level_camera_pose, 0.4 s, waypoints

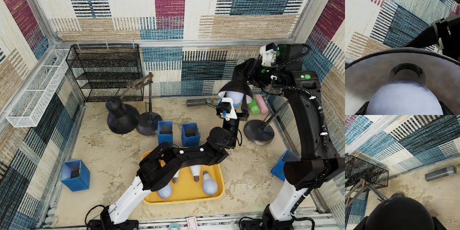R 270 467 620, -46 46 76, 75 65 7, 59. L 238 519 541, 20 -50 84, 85 -34 -40, 64. Camera 886, 0 76 65, 100 0 0
R568617405454546576575565507059 L560630385520450584585466460064

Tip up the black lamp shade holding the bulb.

R568617405454546576570571500040 L560630385520450584586468460087
